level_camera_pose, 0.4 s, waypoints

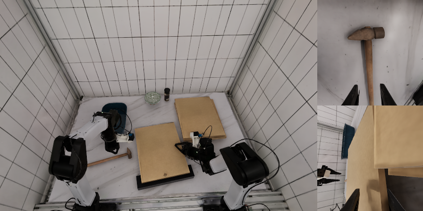R 111 864 427, -75 39 53, 47 88 3, 41. L -237 837 396, 4 99 -14, 27 -15 -95, 31. Camera 919, 0 76 65, 100 0 0
R528716357425539553547588503041 L441709349504599486527485405031

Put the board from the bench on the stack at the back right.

R527707356416518551521598500015 L441710349504599485527485405032
